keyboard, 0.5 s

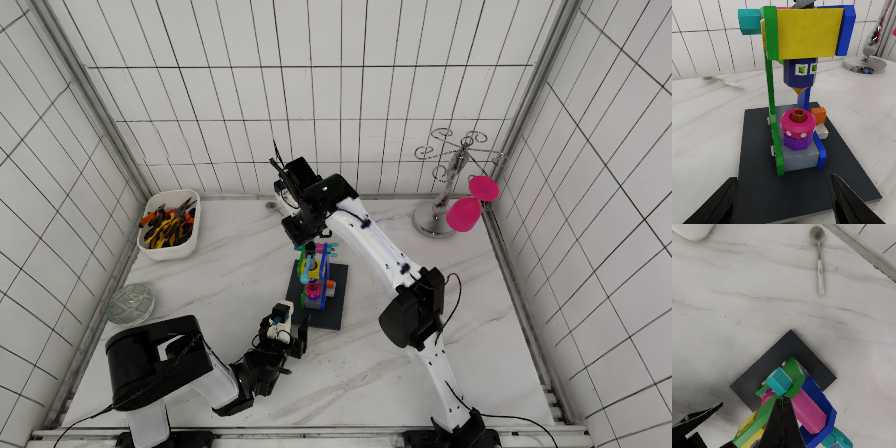R -90 665 540, -29 88 37, 78 0 62, 0. L -108 808 397, 29 21 93, 95 0 -30, 63. Camera 893, -1 76 65, 100 1 0

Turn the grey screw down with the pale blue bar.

R> s1
